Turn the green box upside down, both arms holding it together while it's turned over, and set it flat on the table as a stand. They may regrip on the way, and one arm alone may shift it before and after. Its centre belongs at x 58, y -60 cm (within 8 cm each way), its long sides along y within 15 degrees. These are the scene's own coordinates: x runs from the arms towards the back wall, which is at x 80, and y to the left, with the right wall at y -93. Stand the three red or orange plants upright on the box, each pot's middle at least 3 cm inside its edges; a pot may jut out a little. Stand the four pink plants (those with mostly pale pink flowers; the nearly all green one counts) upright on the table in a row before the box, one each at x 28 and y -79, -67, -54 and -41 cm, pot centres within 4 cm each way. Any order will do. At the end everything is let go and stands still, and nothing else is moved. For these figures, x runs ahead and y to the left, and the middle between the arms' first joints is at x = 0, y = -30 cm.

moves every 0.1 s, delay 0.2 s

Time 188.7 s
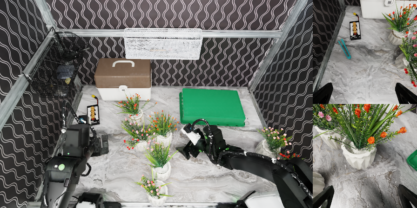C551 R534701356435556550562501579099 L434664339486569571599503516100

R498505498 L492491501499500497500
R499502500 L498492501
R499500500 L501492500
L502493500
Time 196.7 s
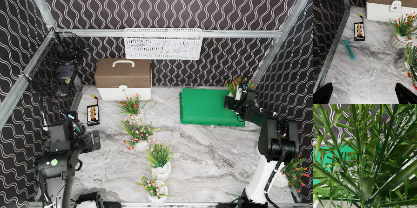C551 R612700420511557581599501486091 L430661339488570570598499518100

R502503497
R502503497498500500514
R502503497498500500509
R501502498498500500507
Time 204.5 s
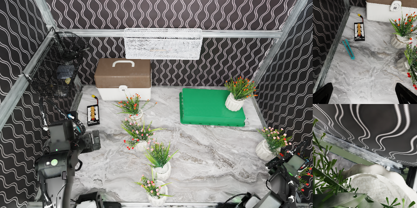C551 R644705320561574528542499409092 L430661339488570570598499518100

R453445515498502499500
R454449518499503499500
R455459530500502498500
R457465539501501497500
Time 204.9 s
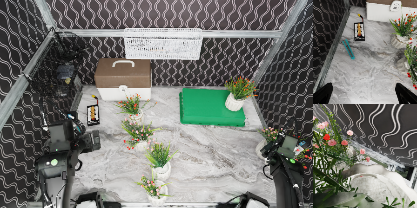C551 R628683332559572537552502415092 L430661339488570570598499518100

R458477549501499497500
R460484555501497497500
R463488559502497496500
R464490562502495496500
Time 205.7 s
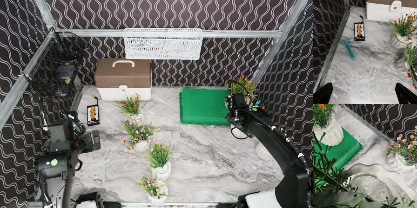C551 R598676371549574545568500427092 L430661339488570570598499518100

R469497574503490496500
R473501576502489496500
R482506576502489497500
R489509577502490497500
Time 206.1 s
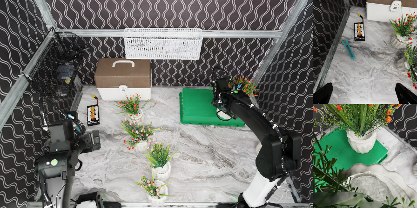C551 R587677396545573551575500433092 L430661339488570570598499518100

R496517564503492498500
R502523551504496498500
R504529529503498498500
R501529518503499499500
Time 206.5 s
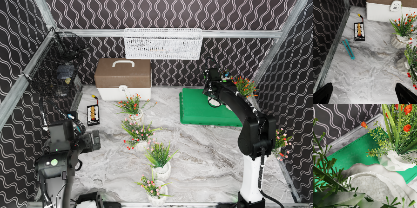C551 R584685418541572556580501440092 L430661339488570570598499518100

R498529509503499499500
R499532503
R500531500500500498500
R501527499
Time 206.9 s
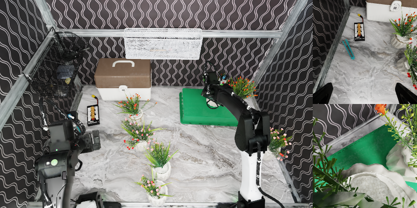C551 R584694421540572557581501442092 L430661339488570570598499518100

R501515501
R501507501
R501505499
R501506498
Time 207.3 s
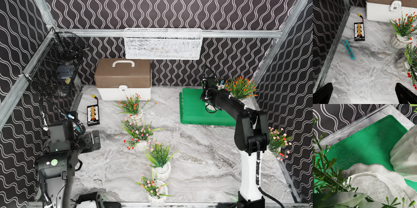C551 R584700421540571558581501442092 L430661339488570570598499518100

R501506497
R501506496
R501506496497501499500
R500506495497501499500
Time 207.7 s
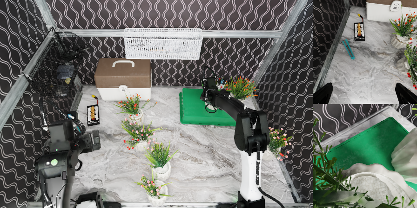C551 R585700422541570559581502442092 L430661339488570570598499518100

R500506495497501499500
R501506495497501499500
R502506495497501499500
R502505495497501499500
R502505496497501499500
R501505496497500499500
R501505496497500499500
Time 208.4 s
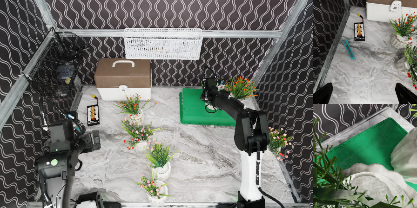C551 R585700422541570559581502441092 L430661339488570570598499517100

R501505497497500500500
R501505497497500500514
R500504498497500500508
R499503499498499500506
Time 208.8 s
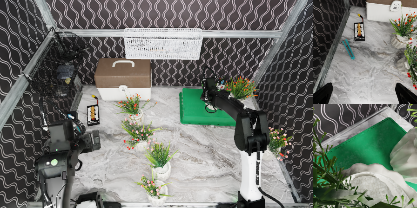C551 R585700421542570558580501441093 L430661339488570570598499517100

R498494505
R496491502504500501500
R493489498504500501500
R487484485503501501500
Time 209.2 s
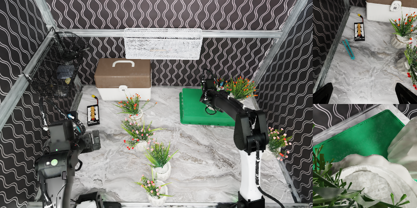C551 R586703419543573554580497441098 L430661339488570570598499517100

R482478473503502501500
R469469460503500501500
R459458454505499501500
R444449462511489504500
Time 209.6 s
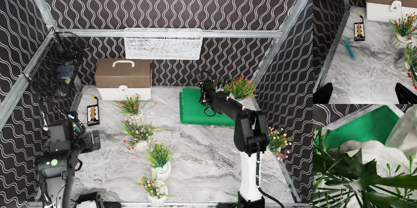C551 R582703412544574551580494440098 L430661339488570570598499517100

R433446470516480506500
R430457484518467508500
R428468500520458509500
R429478509519452510500
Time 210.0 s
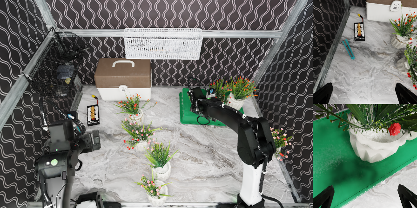C551 R564695397534573560589496455098 L430661339488570570598499517100

R426479512519449510500
R422476511520447511500
R418471508521446512500
R418468505522445513500
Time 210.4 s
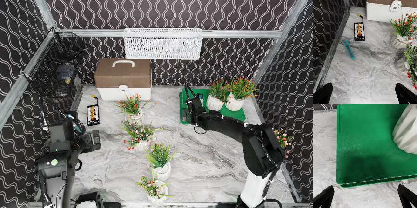C551 R549702394502572569600501496098 L430661339488570570598499517100

R419468503522445513500
R420473500521444512500
R423482497519444511500
R426489494517445510500
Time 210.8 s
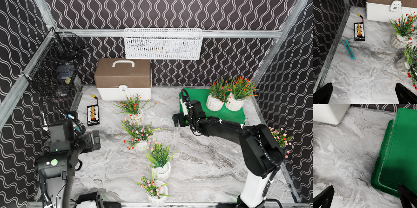C551 R531702395463564567590508542098 L430661339488570570598499517100

R428484495517446511500
R432476498518450513500
R438473499518454513500
R449475498515462512500
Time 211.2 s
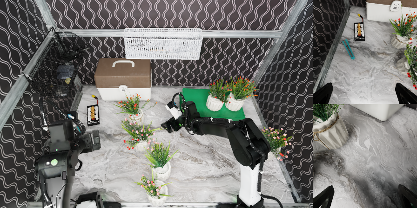C551 R514710393433560544560510579098 L430661339488570570598499517100

R458478497513468510500
R470479498510476509500
R477479499509483508500
R484479499508488507500
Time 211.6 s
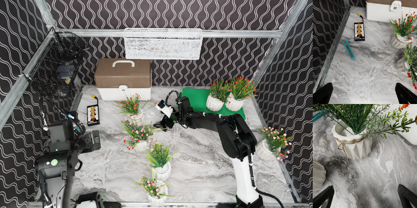C551 R503710395419553527535507593098 L430661339488570570598499517100

R487478498507491507500
R489478499507493507500
R489478500506493507500
R490478500506494506500
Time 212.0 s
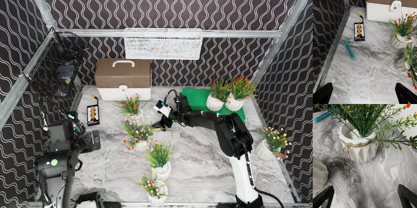C551 R501710395418552523531506595098 L430661339488570570598499517100

R490478500506494506500
R491481500506495506500
R493485500505496505500
R495488501504498503500
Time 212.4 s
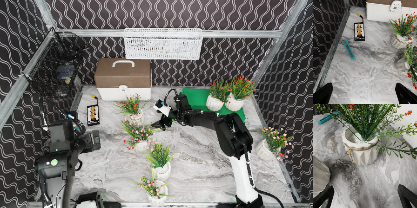C551 R500708395415549521527505596098 L430661339488570570598499517100

R497491501503499502500
R498493501
R499495501
R499496500
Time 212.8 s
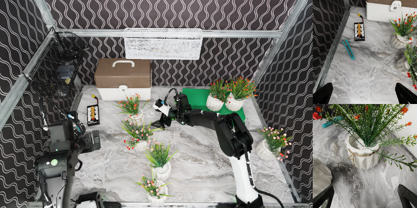C551 R499706395414546521525503597098 L430661339488570570598499517100

R500497500
R500497500
R500497500
R500497500
R500497500
R501497501
R501497501
R501497501
R501497501
R497500503
R492502504500502500500
R480510508
R469522509498502499500
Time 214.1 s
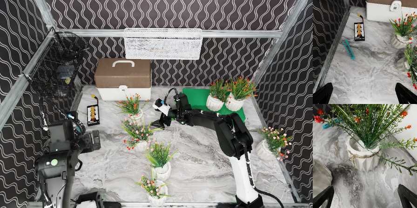C551 R498704396413545521525502597098 L430661339488570570598499517100

R459536512497502498500
R456553511494502496500
R461557509492503495500
R467553508492503495500
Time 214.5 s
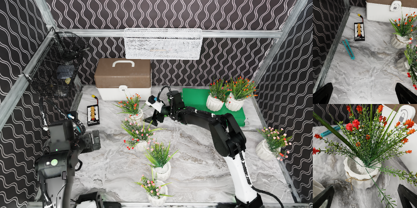C551 R485703400412542522523497597098 L430661339488570570598499517100

R474544507492503496500
R478538508493503496500
R485537505494503496500
R491538503494502496500
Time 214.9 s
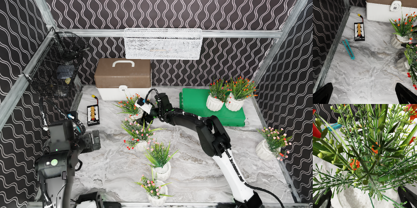C551 R473708402412542522523498597098 L430661339488570570598499517100

R498538500493502495500
R502537500493502495500
R503536499493502495500
R503536498493502496500
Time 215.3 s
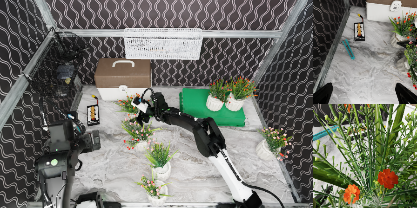C551 R470709403412542522523497597098 L430661339488570570598499517100

R503535499494502496500
R503536499494502496500
R503532498495502496494
R502520499496501498494
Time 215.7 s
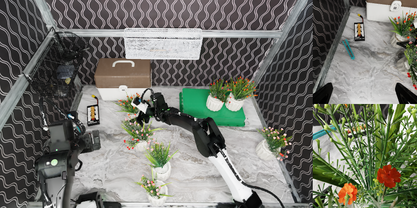C551 R470712403413543522524499597098 L430661339488570570598499517100

R501506499498501499488
R500498500500500500488
R500498500500500500488
R501498500500500500494
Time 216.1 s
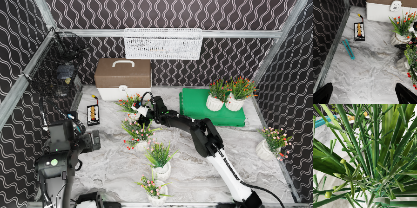C551 R471718403414546521525502597091 L430661339488570570598499517100

R500498500500500500494
R500498500500500500494
R500498500500500500504
R501498500
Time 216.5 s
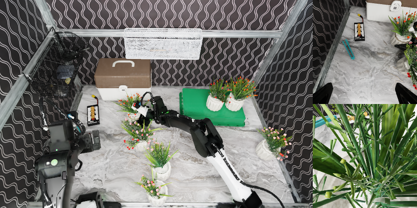C551 R471718403414546521525502597091 L430661339488570570598499517100

R501498500
R500498500
R500498500
R500498500
R500498500
R501495499
R502491498499500499500
R502478498498500498500
R503464498497501498500
R507439501499504499500
R509414506503507502500
R523401510507516506500
R537393514512524509500
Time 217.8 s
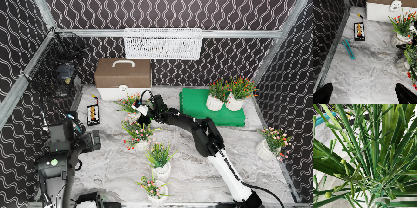C551 R474715401418554520529508595091 L430661339488570570598499517100

R556404511513532509500
R566416513513537508500
R574429516512542507500
R581436520512545507500
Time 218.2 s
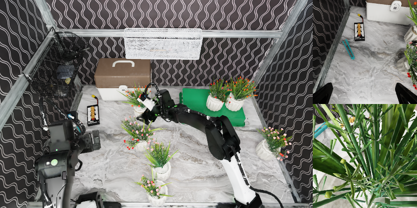C551 R487696397427556540551505586091 L430661339488570570598499517100

R586441526513547507500
R588443529514548506500
R587448537514548506500
R586454541514549506500
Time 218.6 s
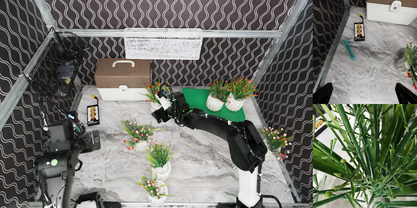C551 R512689398452558566582501558091 L430661339488570570598499517100

R585465546513548505500
R585474546511548504500
R578478548511545503500
R571482551512542503500
